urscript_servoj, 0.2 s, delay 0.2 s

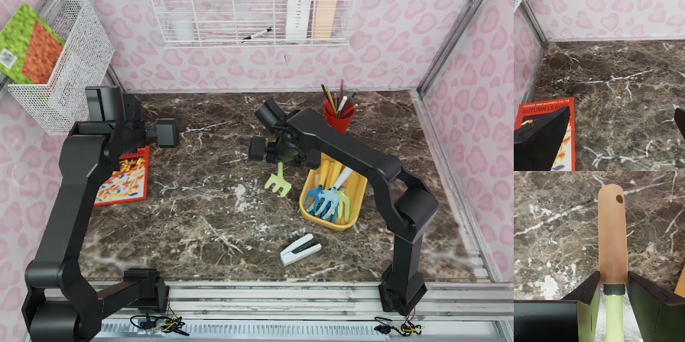R joints 41 112 98 -58 7 47, 347 -27 120, 31 11 -95, -10 -98 -14, 18. L joints -1 69 73 -45 -1 0, 347 300 272, 76 0 -65, -1 -100 -2, 85. Camera -105 23 813, 52 2 -86, 0 -100 -2
servoj([0.7224, 1.9611, 1.7053, -1.0110, 0.1254, 0.8264]) # right
rq_move(202) # right
servoj([-0.0188, 1.2067, 1.2699, -0.7785, -0.0150, 0.0060]) # left
rq_move(2) # left

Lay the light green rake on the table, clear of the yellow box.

servoj([0.7983, 2.2593, 2.0288, -1.0077, 0.1067, 0.7240]) # right
rq_move(255) # right
